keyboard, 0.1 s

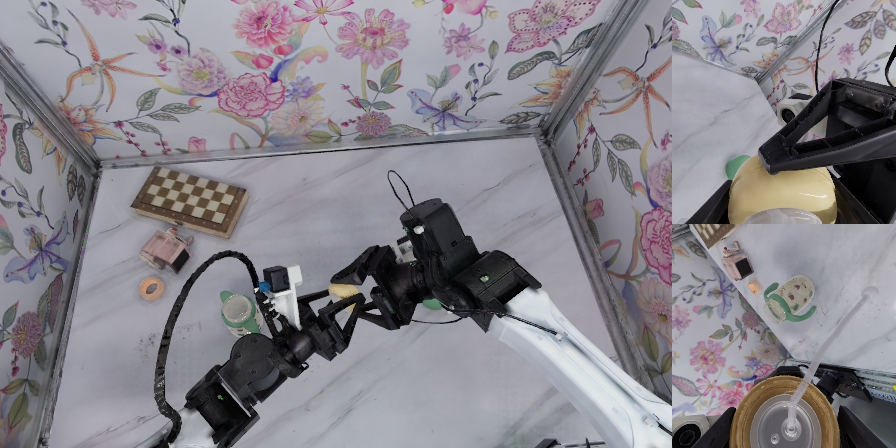R 6 657 230, -78 62 5, 49 67 -56, 64. L 0 659 226, 71 9 70, 53 -72 -45, 60. Camera 902, -2 88 47, 100 2 0

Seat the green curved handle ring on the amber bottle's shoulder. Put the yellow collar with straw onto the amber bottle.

R> z12 L> x5
